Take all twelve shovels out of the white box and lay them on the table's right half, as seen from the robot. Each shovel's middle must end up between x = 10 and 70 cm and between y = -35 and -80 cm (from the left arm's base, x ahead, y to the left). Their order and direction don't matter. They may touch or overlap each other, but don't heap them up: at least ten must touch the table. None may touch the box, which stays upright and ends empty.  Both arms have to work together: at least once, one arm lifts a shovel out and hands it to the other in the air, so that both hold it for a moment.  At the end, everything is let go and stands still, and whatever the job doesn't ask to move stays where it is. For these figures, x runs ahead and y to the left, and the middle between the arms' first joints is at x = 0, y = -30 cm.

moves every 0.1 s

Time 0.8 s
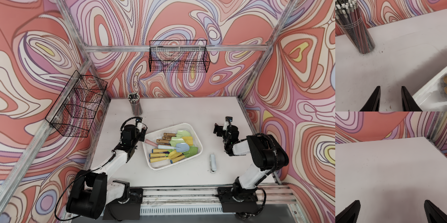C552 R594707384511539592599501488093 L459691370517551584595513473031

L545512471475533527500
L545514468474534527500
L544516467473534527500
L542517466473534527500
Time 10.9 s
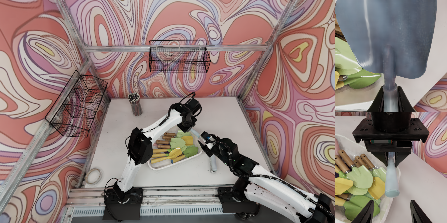C552 R545677343454541579572466560053 L530688365525595520572468561020

L499502498
L499501498
L499501498
hold
hold
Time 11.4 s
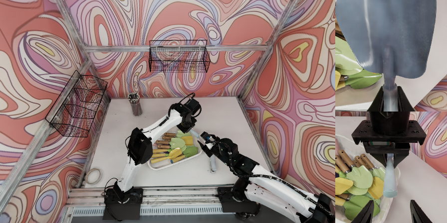C552 R545677343454540579572465560053 L530688364524595519573469561020

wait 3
R494506508
R488511515500499500500
R483513522
R481515526
R485506523502499503500
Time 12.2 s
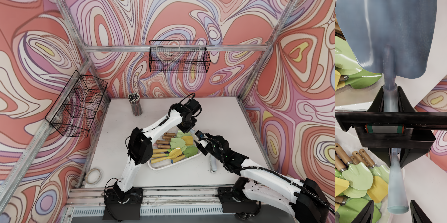C552 R541685348456546577570465561053 L530688364525595519573469561020

R488496519504499505500
R491488513505499506500
R493488509504498505500
R496491505503499504500
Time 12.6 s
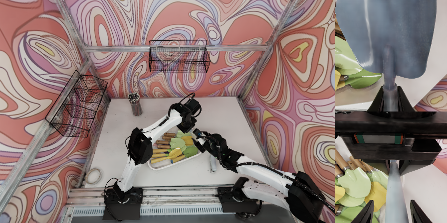C552 R539685352455543578571465561053 L530688364525595519573469561020

R498494504502499503500
R499497503
R499498502
R499499502
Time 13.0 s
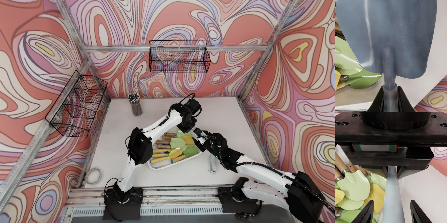C552 R538683352454541578572465561053 L530688364525595519573469561020

hold
hold
hold
hold
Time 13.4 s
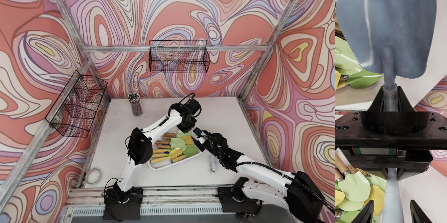C552 R538683353453541578572466561053 L530688364525595519573469561020

hold
R501502499
R501502499
R501502499
R501502499
R501502499499500499460
R501502499499500499460
R501501499500500499466
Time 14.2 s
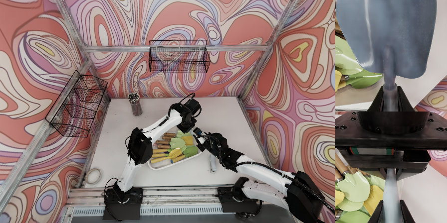C552 R538683353453541578572466561024 L530689364524595519573469561020

R500502499499500499477 L501499501
R500502499499500499477 L501499501
R501502499499500500477 L501499501
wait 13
L500499501501500500531
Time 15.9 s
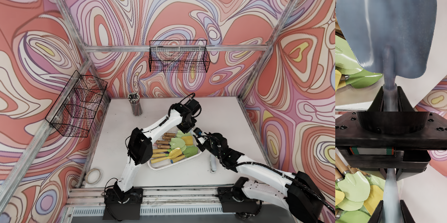C552 R538683353453541578572466561024 L530689364524595519573469561022

L501499501501500500531
L500499501501500500526
R499496502 L498500499
R498493503503501502490 L497501499
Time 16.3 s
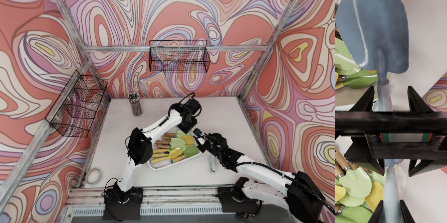C552 R539685352453544577571466562025 L531688365526595520572467561050

R498493503503501502490 L497501498
R498493503503501502490 L497502498
R498493503503500501490 L493494498
R499495502 L488486498
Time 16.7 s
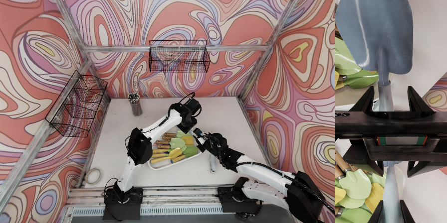C552 R538684352453542577571466562025 L530688364525595520573468561050

R501497509502500501490 L472475494500502503500
R502499517 L458465493502504504500
R506501531499503501490 L436469488506509508500
R506500540499503503490 L419482482507512512500
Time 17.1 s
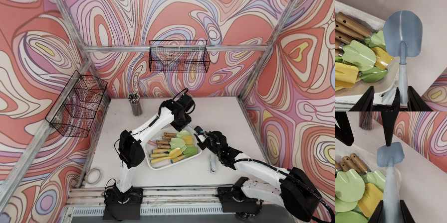C552 R541688358457544578574468559025 L517677361523595523576468557050

R505493554499504506490 L412497478508515516500
R504487564501505510490 L415502481509517516500
R505486575500506512490 L419504486511518516500
R507489582499507513490 L420505489512519516500
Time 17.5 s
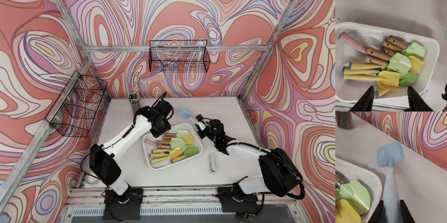C552 R546690379462546581581474552025 L487676352512595527586476545050

R508498585498508514490 L419509492512520516500
R509507585498509514490 L419513494511521516500
R508525575497509514490 L420517496511521517500
R508537567496509514490 L422519498511522517500
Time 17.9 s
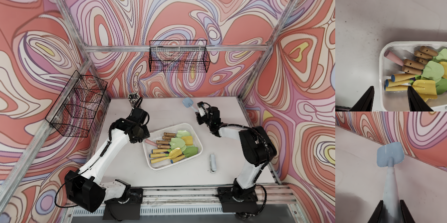C552 R551697405468545583590486542025 L458680347502593536594485532050

R506544551496508513490 L429518499510522516500
R504544540497508512490 L435515501510523515500
R501536528500506509490 L450512503508522512500
R499529522502504507490 L459511505507521510500
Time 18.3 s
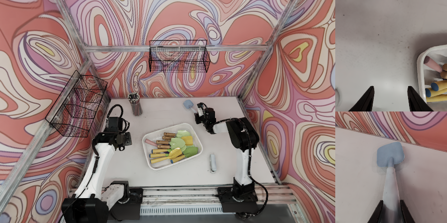C552 R553715415471548583594497535025 L435685343494590543598497521050

R500518517503503505490 L474507508506519506500
R501510515504502504490 L483506509505516504500
R502507510 L494502510504512502500
R503505507 L501501509503509500500
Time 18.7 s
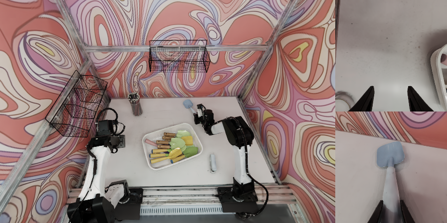C552 R552718418470544585594500533025 L428686343493589546599502510050

R503504505 L503500508503507499500
R502504505 L503501507502504499500
R502504505 L502501507502503498500
R502504505 L502502507501503498500
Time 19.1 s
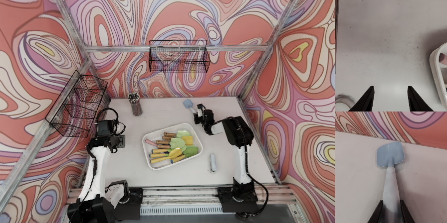C552 R552718419470543585594500533025 L429686344495588547600502507050

R502504503 L502502506
R501503501 L501503504
R500503500 L501502502
R500503499
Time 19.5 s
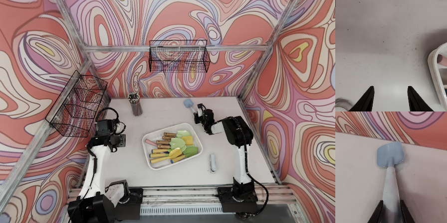C552 R553718419471543585595500533025 L429686345497588548600501505050

R500503499
R500503499
R500503499
R500503499
R500503499
R500503498
R500503499
R500502499499499499521
R500502498499499499521
R502495492499499499518
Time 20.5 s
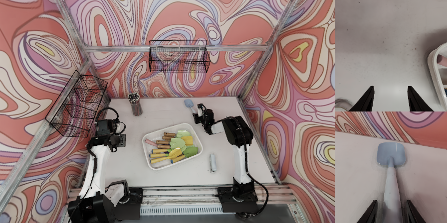C552 R553719419471544585594500533043 L429686345497588548600501505050

R505487485
R508468475498495496500
R510446468497491493500
R499421465497482487500
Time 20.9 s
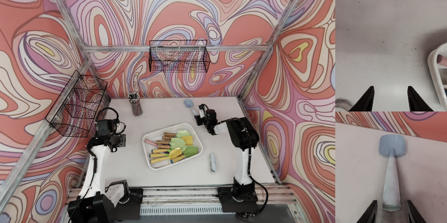C552 R556713413469550581593498537043 L429686345497588548600501505050

R487414460495474483500
R467444441490469478500
R453475426485467475500
R443505411481465473500
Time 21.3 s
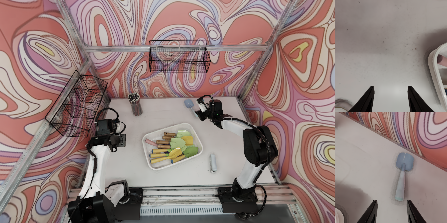C552 R547691401459559569579485559043 L429686345497588548600501505050

R440516406480464472500
R446510409482466472500
R452501413486468473500
R455495416488469473500
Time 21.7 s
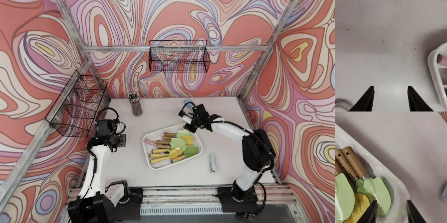C552 R525696375457581539547483587043 L429686345497588548600501505050

R458495416489469473500
R461498417488470473500
R463507418487470471500
R470517421486472470500
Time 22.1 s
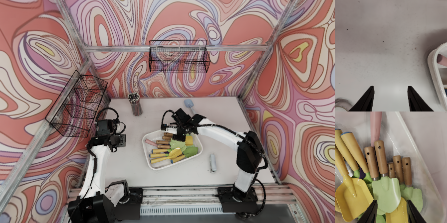C552 R504693351465592518512485598043 L429687345497588548600501505050

R476520425487474471500
R486520437489479474500
R492519448491482478500
R500517464494487483500
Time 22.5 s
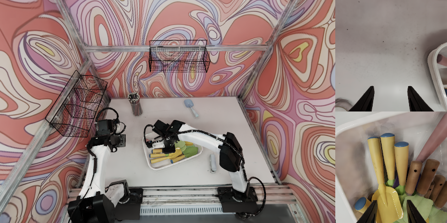C552 R493699334482598502488496599043 L429687345497588548600501505050

R505515474496491487500
R509508484498494491500
R508502490499496494500
R506498493500497496500
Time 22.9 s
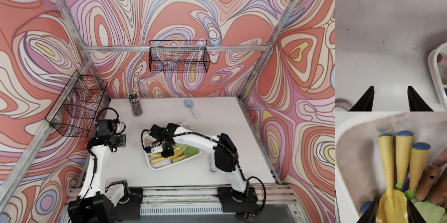C552 R493703330488599499484499599043 L429687345497588548600501505050

R505498494500497496500
R506499493500497496500
R506500493500497496500
R505500494500498497500
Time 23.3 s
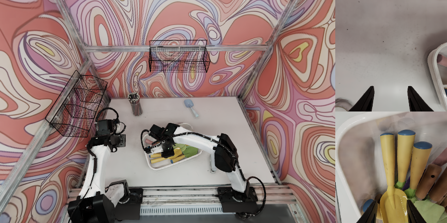C552 R494702329490599499482500598043 L429687345497588548600501505050

R504500496
R503500498
R502500499
hold
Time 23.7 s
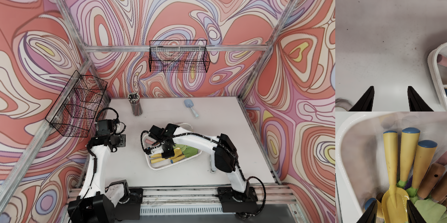C552 R494702329491600499481500598043 L429687345497588548600501505050

hold
hold
R497508498500499500487
R493516496500497500487
R490524496500496500492
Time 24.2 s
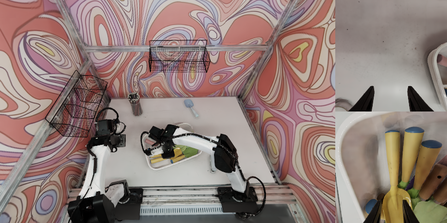C552 R494704328492600498480500598032 L429687345497588548600501505050

R488531497500496501500
R490534499500497501500
R491532501
R490526502
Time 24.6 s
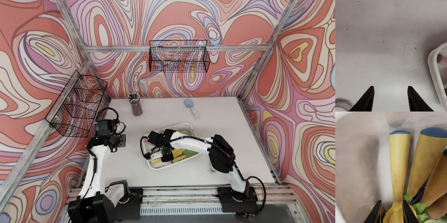C552 R493712326493600497477501597031 L429687345497588548600501505050

R490522502
R491518502
R493516501
R495513501
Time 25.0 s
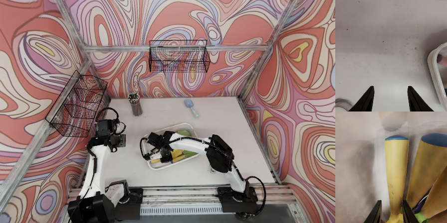C552 R491716327491600499477499597031 L429687345497588548600501505050

R496511500
R497509499
R497508499
R497507499
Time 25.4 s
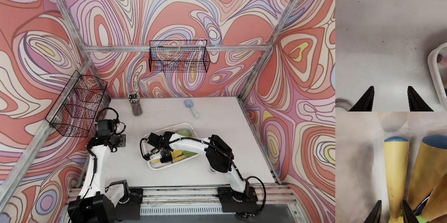C552 R491717327491600499477499597031 L429687345497588548600501505050

R498507499
R498507499
R499504499
hold
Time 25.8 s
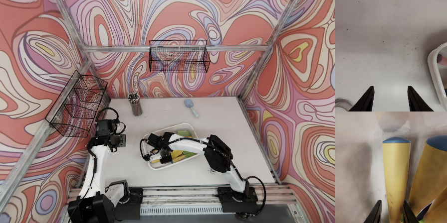C552 R491718327492600499477499597031 L429687345497588548600501505050

hold
hold
R500499499500500500469
R500499499500500500469
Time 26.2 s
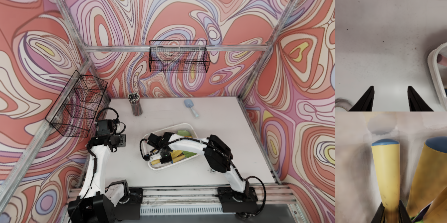C552 R491718327491600499477499597019 L429687345497588548600501505050

R500499499500500500482
R500499499500500500482
R500499499500500500482
R500492501
R499484503
R500469508
